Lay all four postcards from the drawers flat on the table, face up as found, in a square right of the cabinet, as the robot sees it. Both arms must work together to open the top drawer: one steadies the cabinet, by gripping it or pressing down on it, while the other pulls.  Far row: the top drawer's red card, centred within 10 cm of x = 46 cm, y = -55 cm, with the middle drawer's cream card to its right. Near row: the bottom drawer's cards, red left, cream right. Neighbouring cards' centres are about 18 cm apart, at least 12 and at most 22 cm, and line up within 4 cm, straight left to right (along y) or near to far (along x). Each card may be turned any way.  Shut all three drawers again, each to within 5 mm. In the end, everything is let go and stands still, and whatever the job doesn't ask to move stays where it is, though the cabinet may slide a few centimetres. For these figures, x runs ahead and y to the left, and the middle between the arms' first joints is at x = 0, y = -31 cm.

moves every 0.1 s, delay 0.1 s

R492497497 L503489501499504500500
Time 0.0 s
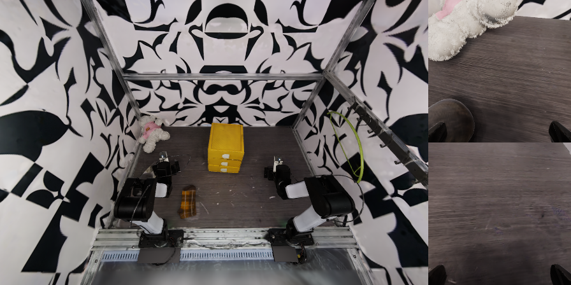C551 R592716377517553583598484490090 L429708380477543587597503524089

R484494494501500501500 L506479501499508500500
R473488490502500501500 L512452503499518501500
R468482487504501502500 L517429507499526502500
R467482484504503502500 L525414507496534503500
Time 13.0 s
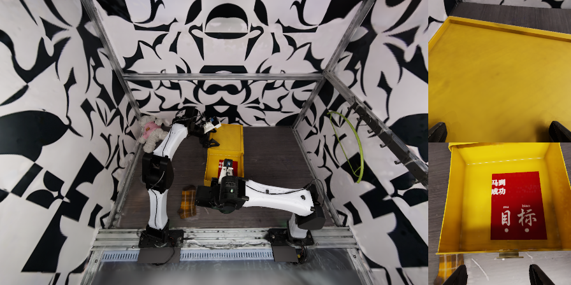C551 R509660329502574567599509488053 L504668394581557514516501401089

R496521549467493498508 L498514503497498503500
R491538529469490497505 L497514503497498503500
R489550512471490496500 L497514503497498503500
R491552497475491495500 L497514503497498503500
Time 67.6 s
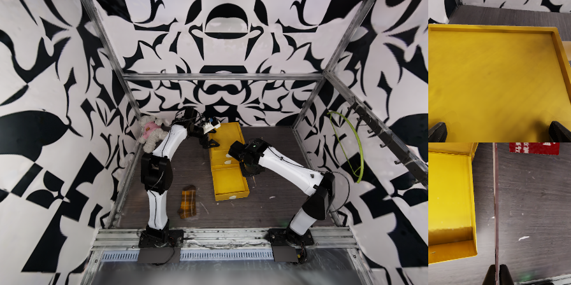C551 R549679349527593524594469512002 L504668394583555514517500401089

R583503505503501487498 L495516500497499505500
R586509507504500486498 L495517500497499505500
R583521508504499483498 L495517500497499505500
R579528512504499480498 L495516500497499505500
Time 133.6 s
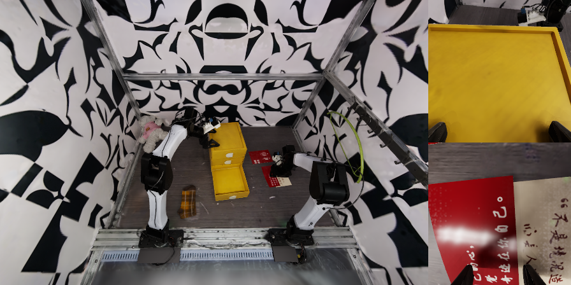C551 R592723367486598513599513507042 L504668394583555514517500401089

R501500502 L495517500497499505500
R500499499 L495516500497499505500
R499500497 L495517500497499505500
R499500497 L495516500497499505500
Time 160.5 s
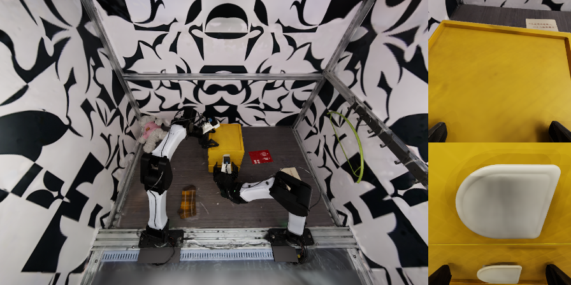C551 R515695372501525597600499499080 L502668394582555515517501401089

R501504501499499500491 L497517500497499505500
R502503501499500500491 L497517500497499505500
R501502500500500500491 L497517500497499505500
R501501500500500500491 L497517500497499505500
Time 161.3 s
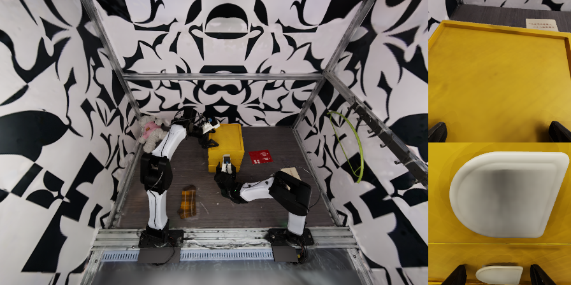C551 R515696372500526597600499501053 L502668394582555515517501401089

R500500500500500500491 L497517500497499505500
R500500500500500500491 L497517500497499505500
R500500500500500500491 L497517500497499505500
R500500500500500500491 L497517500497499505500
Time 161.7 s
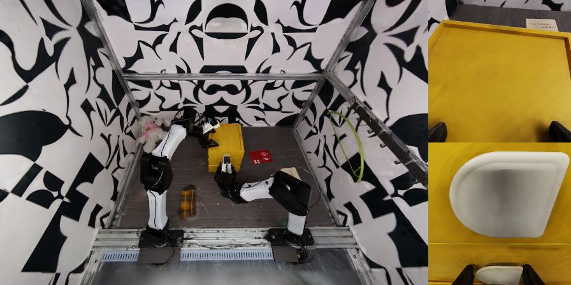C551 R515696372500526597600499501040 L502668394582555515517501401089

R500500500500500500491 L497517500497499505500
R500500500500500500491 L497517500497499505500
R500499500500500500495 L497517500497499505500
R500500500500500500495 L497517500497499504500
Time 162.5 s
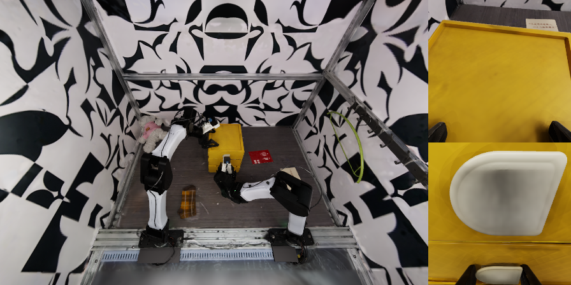C551 R515696371500529596600499501037 L502668394582555515517501401089

R496501453482502500500 L497517500497499505500
R495501446481501500500 L497517500497499505500
R493501441481501501500 L497517500497499504500
R493500438482500501500 L498517500497499504500
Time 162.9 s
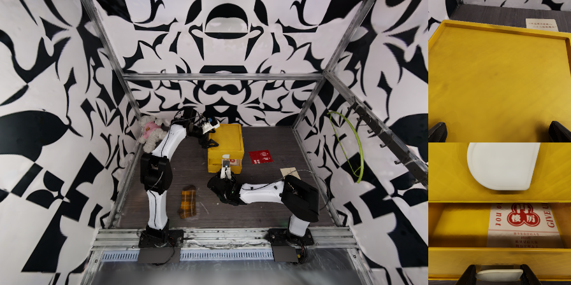C551 R514696361503540592600498497037 L502668394582555515517501401089

R491500437483499501500 L498517500497499504500
R491499436483498501500 L498517500497499504500
R491499441484498502500 L498517500497499504500
R491499446486498502500 L498517500497499504500
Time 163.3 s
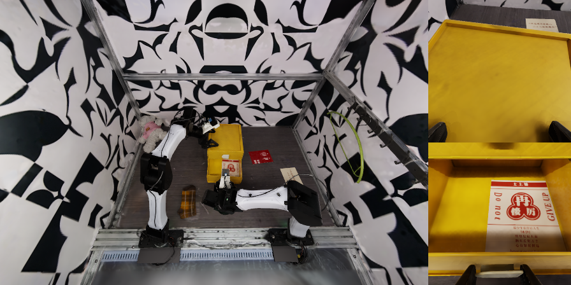C551 R513696344506552585600498495037 L502668394582555515517501401089

R492499453488498501500 L498517500497499504500
R493499457489498501500 L498517500497499504500
R494499469491498501500 L498517500497499504500
R495499479493498501500 L498517500497498505500
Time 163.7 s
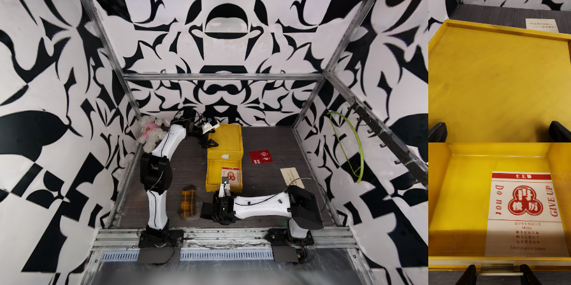C551 R512696331505560580600498496037 L502668394582555515517501401089

R495499487495498501500 L499517500497498504500
R495499490496499501500 L498517500497498504500
R495499490497498501500 L498517500497499505500
R495498490497498501500 L498517500496499505500
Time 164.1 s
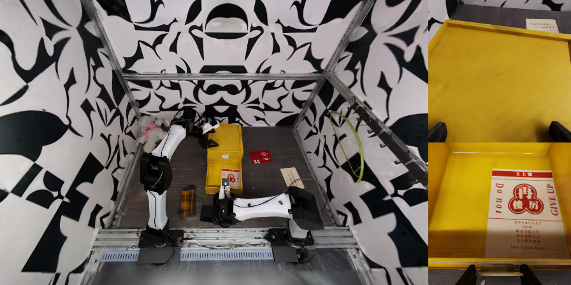C551 R512696329505562579600498496037 L502668394582555515517501401089

R495499492497498501500 L498517500496499505500
R495498495 L498517500497499505500
R496499497 L499517500497499504500
R496499498 L499517500497499504500
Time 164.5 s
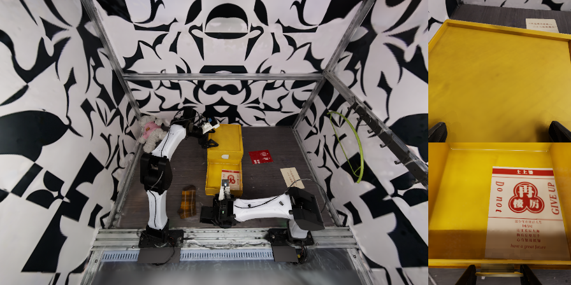C551 R512696328504564577600498496037 L502668394582555515517501401089

R496498499 L499517500497499505500
R496499499 L499517500497499504500
R496498499 L498517500497499504500
R497499500 L498517500497499504500
R497499500 L498517500496499504500
R497499500 L498517500497499504500
R497499500 L499517500497499504500
R497499500 L499517500497499504500
R498499500 L499517500497499504500
R498499500 L499517500497499504500
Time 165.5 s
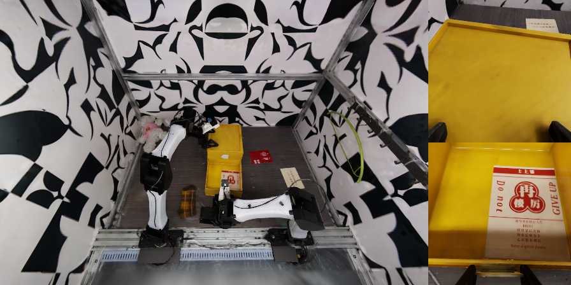C551 R511696327504564577600498497037 L502668394582555515517501401089

R498499500 L499517500497499504500
L499517500497499504500
L498517500496499505500
L499517500497499505500
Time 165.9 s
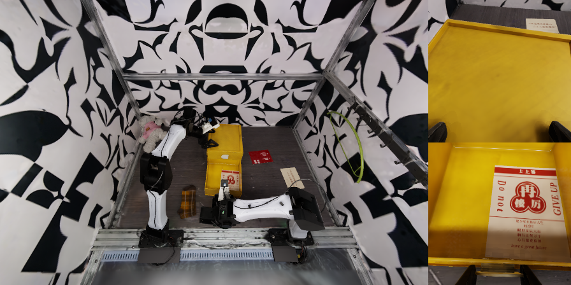C551 R511696327503564576600498498037 L502668394582555515517501401089

L499517500497499504500
L499517500497499504500
L499517500497499504500
L499517500497499504500
R501499501501501500517 L499517500497499504500
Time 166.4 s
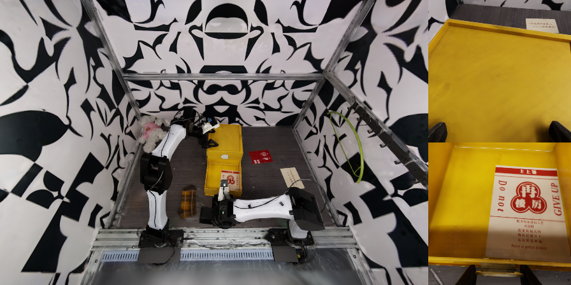C551 R511696327503564576600498498037 L502668394582555515517501401089

R501499501501501500517 L499517500497499504500
R503499502501502500511 L499517500497499504500
R509499505501503498500 L499517500497499504500
R509499505501503497500 L499517500497499504500
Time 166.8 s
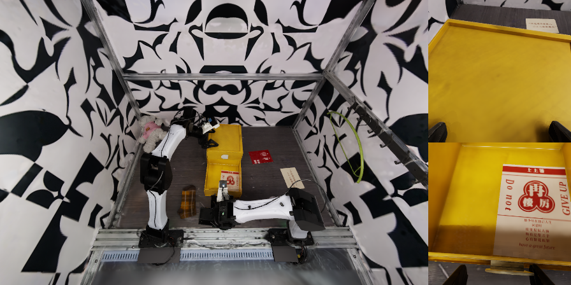C551 R508696326500565576600500500053 L502668394582555515517501401089

R509499505501503497500 L499517500497499504500
R508491500501503498500 L499517500497499504500
R506482495500502498500 L499517500497499504500
R507468496489502498500 L498517500497498504500
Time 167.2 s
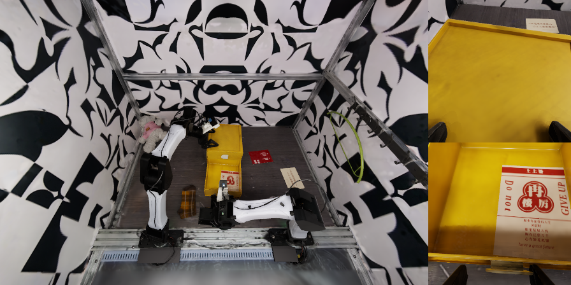C551 R508695326500565576600501499053 L502668394582555515517501401089

R508458498478502498500 L499517500497499504500
R511464517469502499505 L499517500497499504500
R521477534463502496505 L499517500496499505500
R528505542460499492506 L499517500497499505500
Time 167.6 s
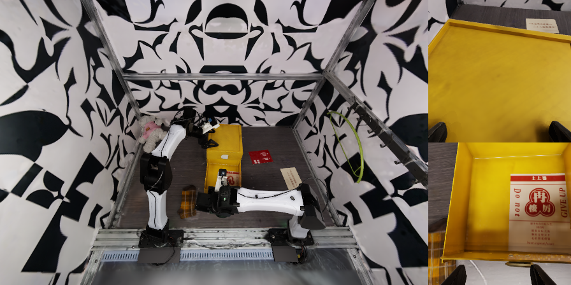C551 R505681330497578563599509493056 L502668394582555515517501401089

R524524538459495491500 L499517500497499505500
R513549515465491491500 L499517500497499504500
R507563496471490492500 L499517500497499504500
R503559484479490495500 L499517500497499504500
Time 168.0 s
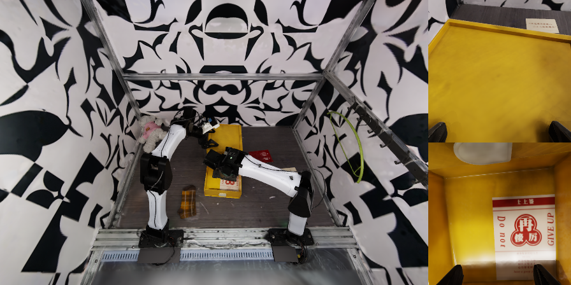C551 R512683347501594535599504486061 L502668394582555515517501401089

R500550484484492497500 L499517500497499504500
R499540492490495499500 L499517500497499504500
R500534495494497498500 L499517500497499504500
R504530497496498498500 L499517500497499504500
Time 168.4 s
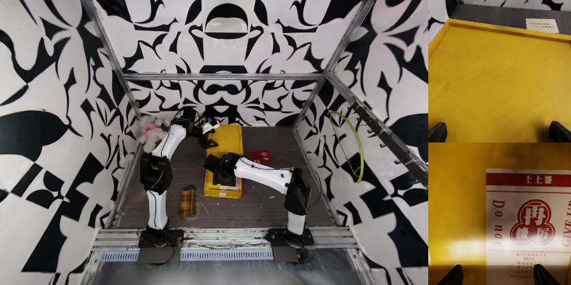C551 R511695343501597522600501493061 L502668394582555515517501401089

R505527498496499497500 L499517500497499504500
R505525497496499497500 L499517500497499504500
R506523497497499497500 L499517500497499504500
R507523493497499496500 L498517500497499504500
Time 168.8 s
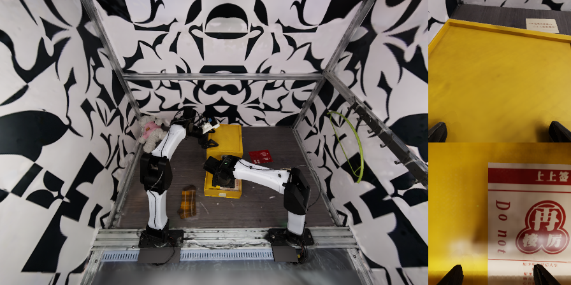C551 R511700343499598522600502493061 L502668394582555515517501401089

R508522491496499495500 L498517500497499504500
R507517492497499496500 L499517500497499504500
R507515494497499496500 L499517500496499504500
R508515494497499496500 L499517500497499504500
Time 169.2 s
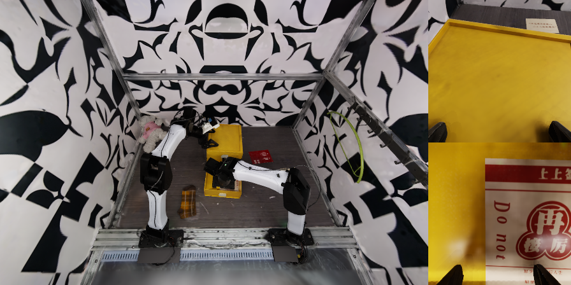C551 R511702342499598522600502493061 L502668394582555515517501401089

R508513494497499496500 L499517500497499504500
R508513494497499495500 L499517500497499504500
R508512494497499495500 L499517500497499504500
R507510495497499496500 L499517500497499504500
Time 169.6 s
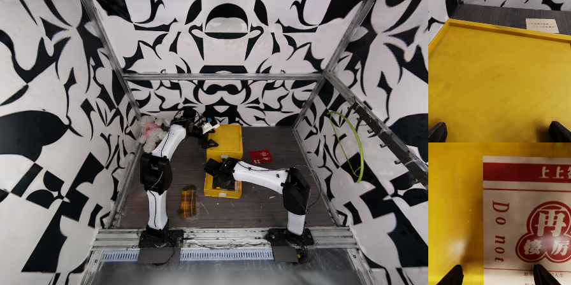C551 R511703342500598522600502493061 L502668394582555515517501401089

R506510495497499496500 L499517500497499504500
R505509495497500497500 L499517500497499504500
R505509496497500497500 L498517500497499504500
R505509496497500497500 L499517500497499504500
R505508496497500497500 L499517500497499504500
R505509496497500497500 L498517500497499504500
R505509496497500497500 L499517500497499504500
R505509496497500497500 L499517500497499504500
R505509496497500497500 L499517500497499504500
R505509496497500497500 L499517500497499504500
R505509496497500497500 L498517500497499504500
R505507498497495497500 L499517500497499504500
R505506500498491497500 L499517500497499504500
R505506501498487497500 L499517500497499504500
R504506501498485497500 L498517500497499504500
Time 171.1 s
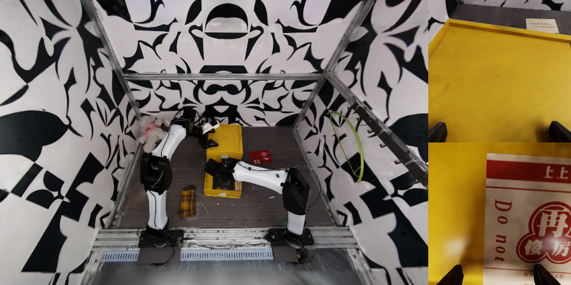C551 R511703342499598522600501498061 L502668394582555515517501401089

R505505501498489494500 L499517500497499504500
R505504501498492491500 L499517500497499504500
R509502498497499487500 L499517500496499504500
R514500497498505485500 L498517500497499504500
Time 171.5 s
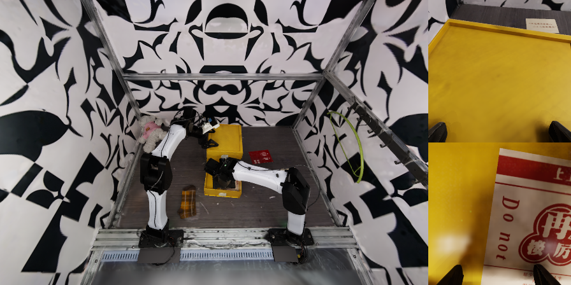C551 R511703343501598521600498506061 L502668394582555515517501401089

R519500497499511487500 L499517500497499504500
R522501494499514490500 L499517500497499504500
R523501496499512491500 L499517500497499504500
R523500497499508491500 L499517500496499504500
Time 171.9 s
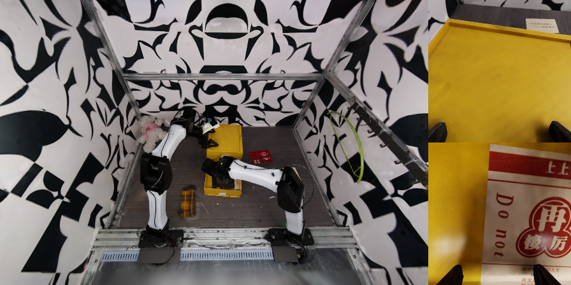C551 R512703343507598520600493499061 L502668394582555515517501401089

R523499499499505491500 L499517500497499504500
R524499499499503491500 L499517500497499504500
R525498499500502491500 L499517500497499504500
R526496499500502491500 L498517500497499504500
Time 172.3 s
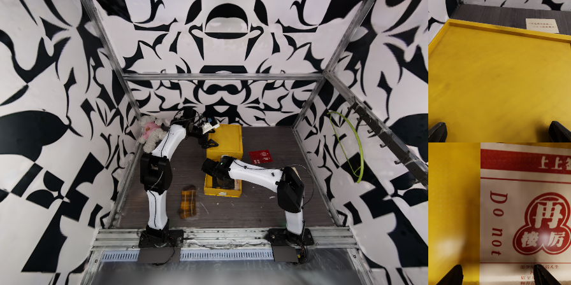C551 R512703342507598520600493496061 L502668394582555515517501401089

R527494500501502491500 L499517500497499504500
R527491501501502491500 L499517500497499504500
R527487501502502492500 L499517500496499504500
R527482502502502493500 L499517500496499504500
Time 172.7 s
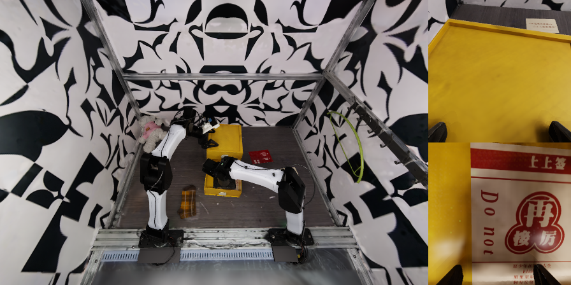C551 R514703342509597520600491496061 L502668394582555515517501401089

R527476503503502494500 L499517500497499504500
R524471505504501496500 L499517500497499504500
R525464505504501496500 L498517500497499504500
R529458505505501496500 L498517500497499504500
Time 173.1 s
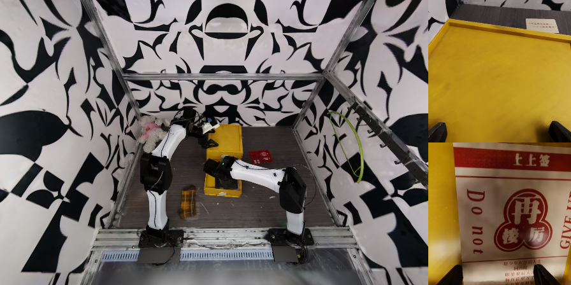C551 R516702342512597520599489496061 L502668394582555515517501401089

R531455505505501495485 L499517500497499505500
R531455505505501495485 L498517500497499505500
R535456504506501492479 L498517501497499504500
R539458503507501489487 L498517501497499504500
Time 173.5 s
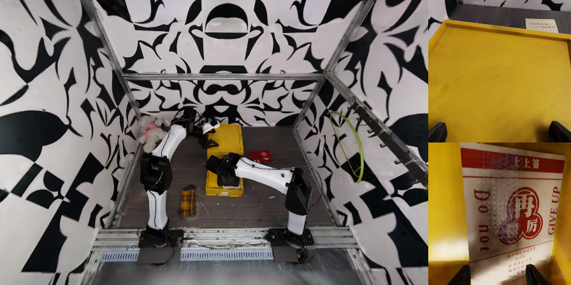C551 R518694342509597522600491496045 L502668394582555515517501401089

R537465503506501489492 L497516501497499504500
R534473503505502489500 L497516501497499504500
R527479503504502491500 L497516501497499505500
R515480506505501497500 L497516501497499504500
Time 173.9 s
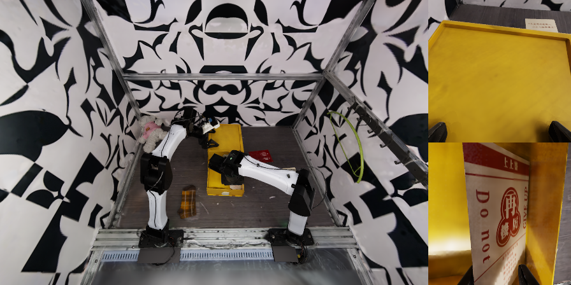C551 R525690341518596523598483496034 L503668394582555514517501401089

R508481507505501500500 L497516501497499504500
R505481508505501502500 L497517501497498504500
R503482507505501503500 L498516501497499504500
R501485505504500503500 L497517501497499504500
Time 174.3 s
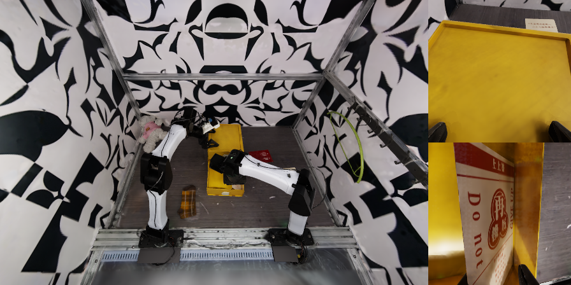C551 R527688342521595524598479495034 L503668394582555514517501401089

R500490502503500502500 L497516501497498504500
R499497501 L497516501497498504500
R498501500 L497516501497499504500
R498502500 L497517501497498504500
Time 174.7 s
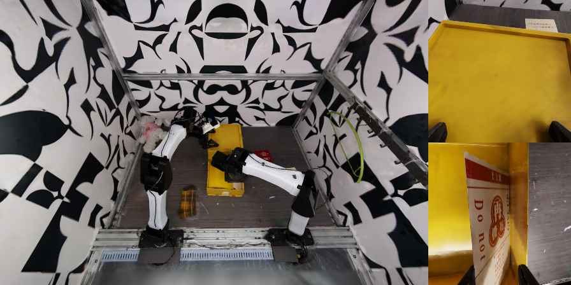C551 R528684343519594528598482494034 L503668393582555514517501401089

R498502500 L497517501497498505500
R498502500 L497517501497499505500
R498502500 L497516501497498504500
R498502500 L497517501497498505500
R498502500 L497516501497498505500
R499502500 L497517501497498505500
R499503500 L497516501497498505500
R506498500500500497489 L497516501497498505500
R513493499500500494489 L497517501497498505500
R521491498500500493487 L497516501497498504500
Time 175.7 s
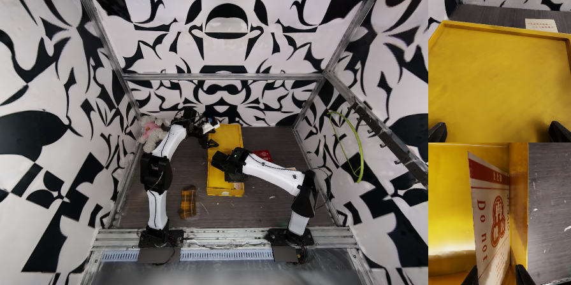C551 R528684343520594528598481494027 L503668393582555514517501401089

R527491498500499493492 L497517501497498505500
R521498498500500495492 L497516501497498505500
R515503498500500497500 L497516501497498504500
R506507497500500498494 L497516501497498505500
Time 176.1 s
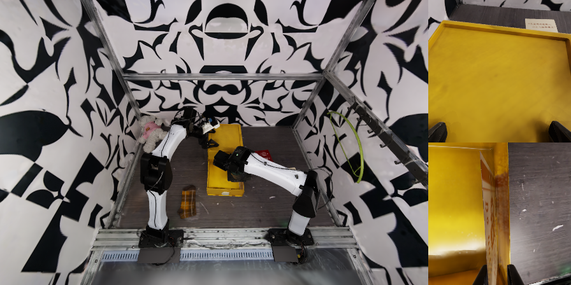C551 R532683343524593528597477494014 L503668393582555514517501401089

R500509498 L497517501497498505500
R497507499501499499489 L497517501497498505500
R496507500500500499492 L497516501497498504500
R498507500 L497517501497498504500
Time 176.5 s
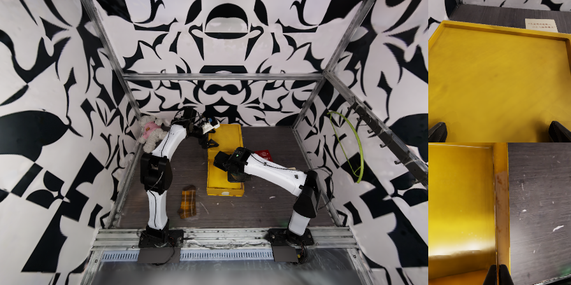C551 R532684343523593528597477494001 L503668393582555514517501401089

R502506499499501497500 L497516501497498505500
R502506499499501497500 L497516501497498505500
R503506498499501497500 L497517501497498505500
R503506498499501497500 L497516501497498505500
R503506498499501497500 L497516501497498505500
R503506498499501497500 L497516501497498505500
R503506498 L497516501497498505500
R503506499 L497516501497498505500
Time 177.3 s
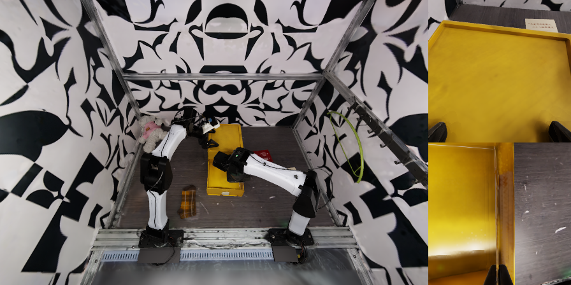C551 R531684344523593529597478495001 L503668393582555514517501401089

R503506499 L497516501497498505500
R503506499 L497516501497498505500
R503506499 L497516501497498505500
R503506498 L497516501497498505500
R503495497502501501500 L497516501497498505500
R504484495506501504500 L497516501497498505500
R504463491512502510500 L497516501497498505500
R505442488518502516500 L497517501497498505500
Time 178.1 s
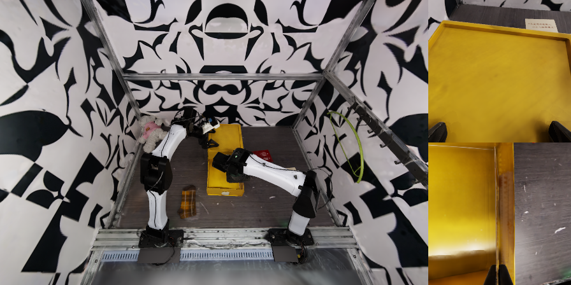C551 R531683343523592531597478494001 L503668393582555514517501401089

R509425488522501520500 L497517501497498505500
R513419488524501522500 L497516501497498505500
R522439494514501513500 L497516501497498505500
R528459499505502504500 L497517501497498505500
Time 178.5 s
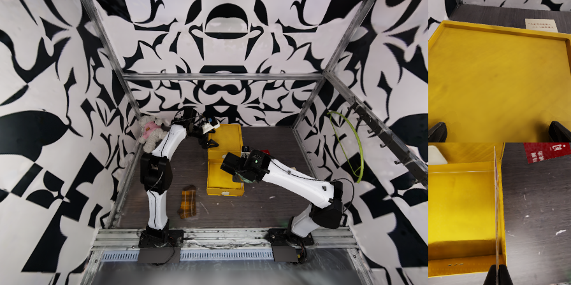C551 R533665339508588547600495491001 L503668393582555514517501401089

R522478501 L497516501497498505500
R515489501 L497516501497498505500
R507492499 L497517501497498505500
R503492500 L497516501497498505500
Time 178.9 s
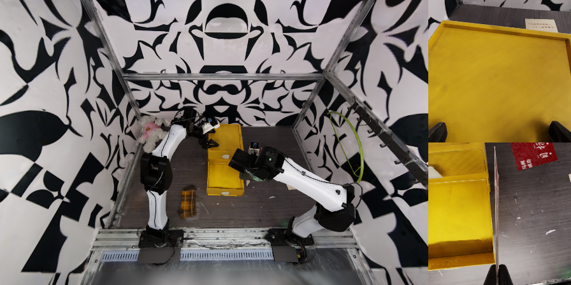C551 R538659338509587548599496488001 L503668393582555514517501401089

R501492501501498502500 L497516501497498505500
R501492502502498502500 L497517501497499505500
R500492502502498502500 L497516501497498505500
R501493501501499502500 L497516501497498505500
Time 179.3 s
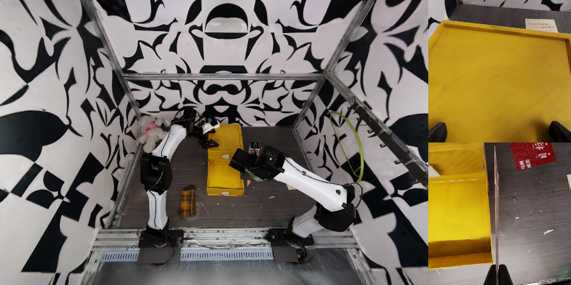C551 R539659338510587548599495490001 L503668393582555514517501401089

R501494501501499503500 L497516501497498505500
R501495500 L497517501497498505500
R501497499 L497517501497498505500
L497516501497498505500
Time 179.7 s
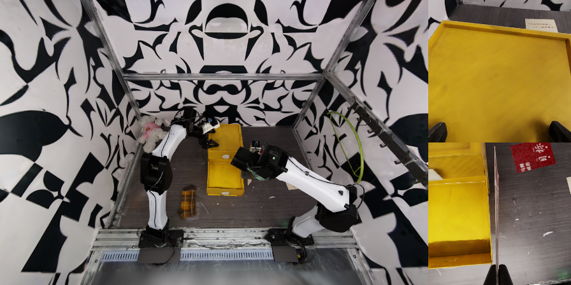C551 R540657339508587549599496490001 L503668393582555514517501401089

R498502499 L497517501497498505500
R498503499 L497517501497498505500
R498503499 L497516501497498505500
R498502499 L497516501497498505500
R498503499 L497517501497498505500
R499503499 L497516501497498505500
R499502499 L497516501497498505500
